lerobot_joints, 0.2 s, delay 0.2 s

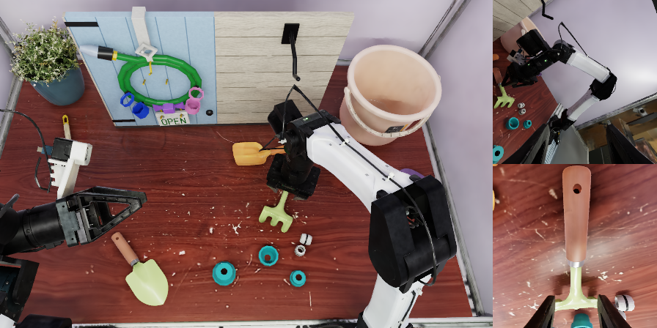R joints 24 111 83 -63 -3 46, 314 -151 65, -8 3 -100, -38 -92 0, 40. L joints -7 40 31 15 68 -66, 189 126 331, 26 -97 4, -47 -9 88, 58. Camera -7 -7 861, 44 -6 -90, -2 -100 5
{"right_j1.pos": 24.4, "right_j2.pos": 110.7, "right_j3.pos": 82.9, "right_j4.pos": -63.3, "right_j5.pos": -3.5, "right_j6.pos": 46.4, "right_grip.pos": 45, "left_j1.pos": -7.4, "left_j2.pos": 40.5, "left_j3.pos": 31.3, "left_j4.pos": 14.6, "left_j5.pos": 68.2, "left_j6.pos": -65.6, "left_grip.pos": 66}

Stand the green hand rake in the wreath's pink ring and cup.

{"right_j1.pos": 24.7, "right_j2.pos": 113.4, "right_j3.pos": 79.7, "right_j4.pos": -58.4, "right_j5.pos": -3.8, "right_j6.pos": 46.6, "right_grip.pos": 44, "left_j1.pos": -7.4, "left_j2.pos": 40.5, "left_j3.pos": 31.3, "left_j4.pos": 14.6, "left_j5.pos": 68.2, "left_j6.pos": -65.6, "left_grip.pos": 67}
